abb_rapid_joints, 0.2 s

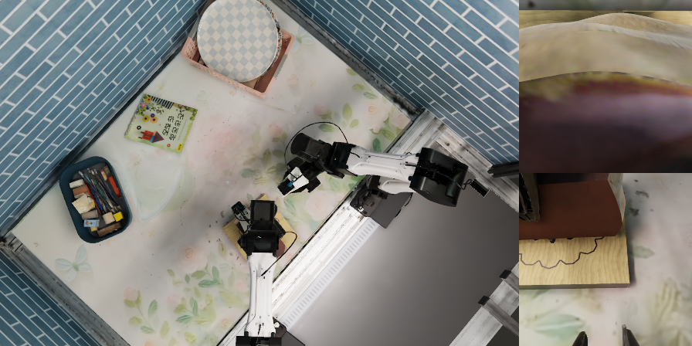R joints 17 74 27 -12 -41 -46, 221 -125 72, 20 73 -65, 97 -26 -1, 24. L joints -54 106 78 -62 0 -40, 196 29 79, 1 0 -100, -25 -97 0, 74. Camera 239 -26 1283, 6 -7 -100, -80 -60 0
T_ROB_R: MoveAbsJ [17.1,73.8,26.6,-12.1,-40.7,-46.1], vmax, fine, tool0;
T_ROB_R: g_MoveTo 23.6;
T_ROB_L: MoveAbsJ [-54.4,105.6,77.7,-62.0,-0.2,-40.4], vmax, fine, tool0;
T_ROB_L: g_MoveTo 74.2;

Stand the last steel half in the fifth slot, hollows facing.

T_ROB_R: g_MoveTo 23.4;
T_ROB_L: MoveAbsJ [-54.3,106.0,77.8,-62.2,-0.1,-40.2], vmax, fine, tool0;
T_ROB_L: g_MoveTo 93.7;
